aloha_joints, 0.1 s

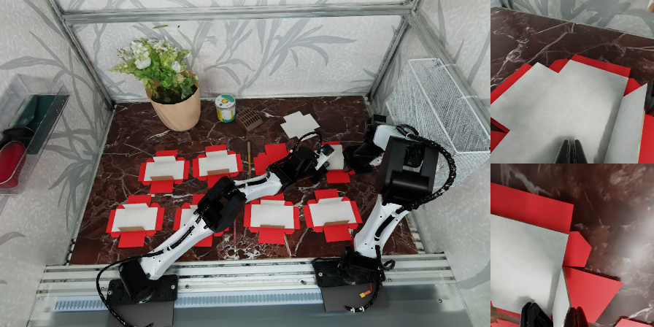R joints -20 109 71 -49 -14 63, 338 -385 39, 12 19 -97, -98 -13 -15, 0. L joints -57 167 135 11 7 4, 383 -328 15, 39 -83 -39, -91 -42 -1, 2. Camera -154 3 903, 54 -3 -84, -8 -100 -2
[-0.991, 2.916, 2.350, 0.184, 0.122, 0.068, 0.02, -0.354, 1.896, 1.232, -0.854, -0.237, 1.095, 0.00]

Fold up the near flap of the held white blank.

[-0.992, 2.926, 2.350, 0.089, 0.121, 0.068, 0.02, -0.351, 1.897, 1.252, -0.847, -0.236, 1.097, 0.00]
